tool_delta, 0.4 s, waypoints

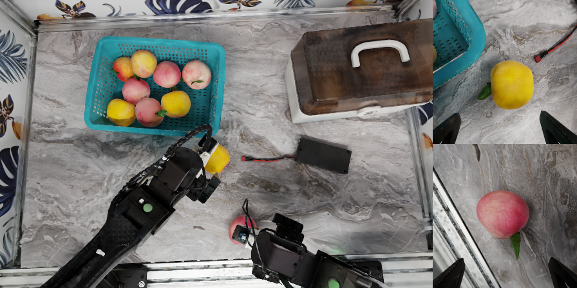R 103 694 -108, -27 95 12, 40 0 92, 93. L -57 688 72, 31 85 42, 79 1 -61, 92. Camera 787, -2 98 18, 100 2 0

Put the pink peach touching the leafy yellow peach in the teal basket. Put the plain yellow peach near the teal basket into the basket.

R525498497501511503501 L497508509498500502501
